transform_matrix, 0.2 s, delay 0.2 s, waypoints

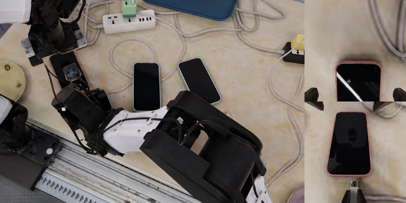R 158 212 34, 51 62 -60, 77 -64 0, 9. L 245 336 53, 18 26 -95, 77 -63 -3, 93. Camera -88 -94 702, 41 18 -89, 40 -91 0
right matrix: 0.385 0.770 0.509 0.158 0.461 -0.639 0.616 0.212 0.799 -0.003 -0.601 0.034; gripper: 0.009
left matrix: 0.609 0.773 0.176 0.245 0.730 -0.634 0.256 0.336 0.309 -0.027 -0.951 0.053; gripper: 0.093

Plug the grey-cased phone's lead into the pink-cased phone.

right matrix: 0.380 0.783 0.492 0.153 0.472 -0.622 0.625 0.213 0.795 -0.005 -0.606 0.033; gripper: 0.000
left matrix: 0.608 0.774 0.174 0.244 0.732 -0.632 0.253 0.335 0.306 -0.026 -0.952 0.050; gripper: 0.094
